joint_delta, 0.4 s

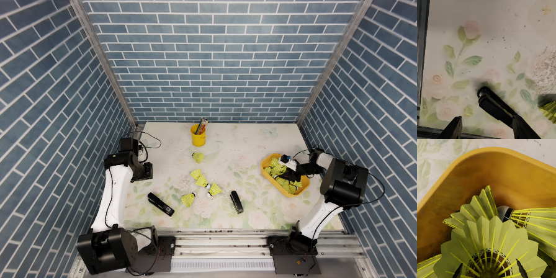R joints -26 108 66 -49 -41 -93, 336 -343 52, 27 61 -75, 92 -40 0, 46. L joints 10 70 67 -69 0 0, 247 348 189, 30 5 -95, 17 -99 0, 52. Camera -122 62 883, 64 0 -77, 0 -100 0

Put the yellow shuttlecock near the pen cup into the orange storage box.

R500499504492491501454 L500500500500500500501
